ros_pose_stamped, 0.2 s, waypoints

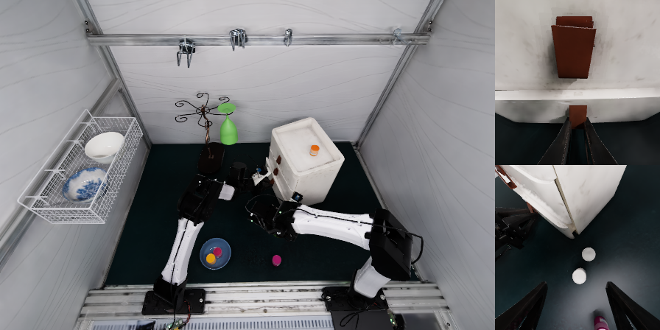R 243 -78 113, 53 -22 -82, -55 -83 -14, 80. L 464 -50 37, 24 -92 -32, -97 -25 -2, 15. Camera -130 65 879, 64 -1 -76, -2 -100 0
right_pose: {position: {x: 0.2430, y: -0.0778, z: 0.1133}, orientation: {x: 0.907, y: -0.294, z: 0.299, w: 0.023}}
right_gripper: {position: 0.0800}
left_pose: {position: {x: 0.4636, y: -0.0505, z: 0.0367}, orientation: {x: 0.640, y: -0.500, z: 0.466, w: 0.351}}
left_gripper: {position: 0.0147}

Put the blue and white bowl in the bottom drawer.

right_pose: {position: {x: 0.2434, y: -0.1060, z: 0.0987}, orientation: {x: 0.886, y: -0.344, z: 0.306, w: 0.053}}
right_gripper: {position: 0.0802}
left_pose: {position: {x: 0.4649, y: -0.0669, z: 0.0320}, orientation: {x: 0.635, y: -0.500, z: 0.464, w: 0.361}}
left_gripper: {position: 0.0112}
